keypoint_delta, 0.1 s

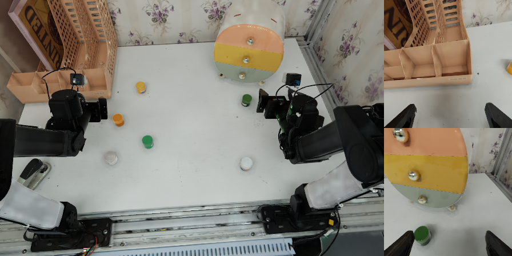R 260 602 504, -5 23 97, 100 4 4, 85. L -340 621 493, -16 42 89, 98 15 10, 85. Camera 718, -1 85 53, 100 1 0

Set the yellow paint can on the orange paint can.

R482486516499550477472543489 L536480548510543459533552484
